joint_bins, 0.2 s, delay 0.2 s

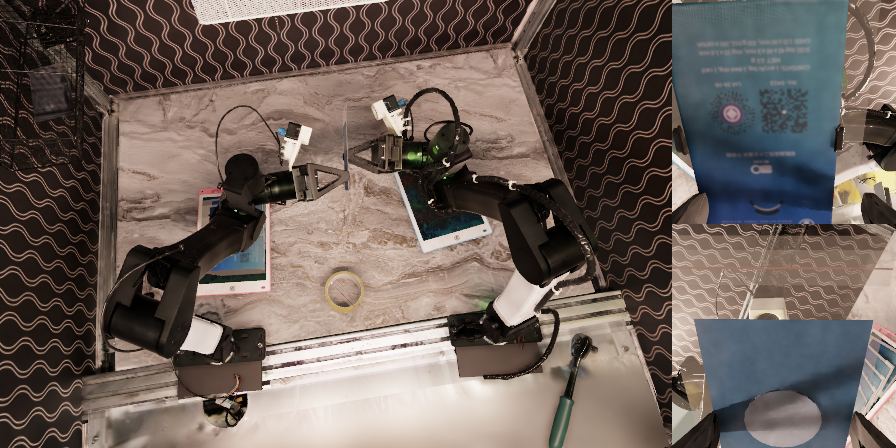R joints 22 106 50 67 -65 76, 336 -8 228, 5 100 7, 39 5 -92, 76. L joints -24 92 39 53 60 -65, 295 17 225, 11 -99 -1, -41 -6 91, 91. Camera -25 36 918, 31 -1 -95, -7 -100 -2

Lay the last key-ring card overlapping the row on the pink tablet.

128 128 128 128 128 128 200 128 128 128 128 128 128 255
